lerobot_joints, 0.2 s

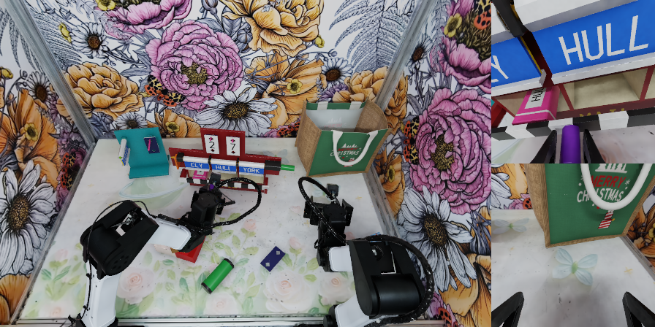R joints 1 88 18 51 14 0, 378 -335 92, 93 -22 -30, -20 -98 8, 94. L joints -41 119 54 47 -37 4, 443 49 83, 97 -5 -26, -12 -96 -25, 26. Camera -135 -58 885, 65 -1 -76, -1 -100 1
{"right_j1.pos": 0.8, "right_j2.pos": 88.1, "right_j3.pos": 18.4, "right_j4.pos": 50.9, "right_j5.pos": 14.3, "right_j6.pos": 0.1, "right_grip.pos": 100, "left_j1.pos": -41.4, "left_j2.pos": 119.0, "left_j3.pos": 53.8, "left_j4.pos": 46.5, "left_j5.pos": -37.1, "left_j6.pos": 3.7, "left_grip.pos": 28}

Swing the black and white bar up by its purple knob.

{"right_j1.pos": 0.8, "right_j2.pos": 88.1, "right_j3.pos": 18.4, "right_j4.pos": 50.9, "right_j5.pos": 14.3, "right_j6.pos": 0.1, "right_grip.pos": 100, "left_j1.pos": -41.5, "left_j2.pos": 118.9, "left_j3.pos": 53.6, "left_j4.pos": 46.6, "left_j5.pos": -37.2, "left_j6.pos": 3.7, "left_grip.pos": 9}
